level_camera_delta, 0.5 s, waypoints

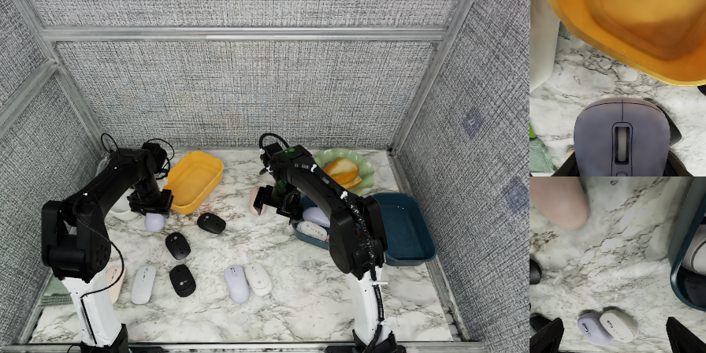R 33 766 485, -17 99 -4, 95 15 -27, 90. L -326 779 500, -7 100 1, 100 8 -5, 58. Camera 880, 0 77 64, 100 0 0

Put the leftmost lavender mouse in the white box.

R362501523539381507501 L367491585505537510483
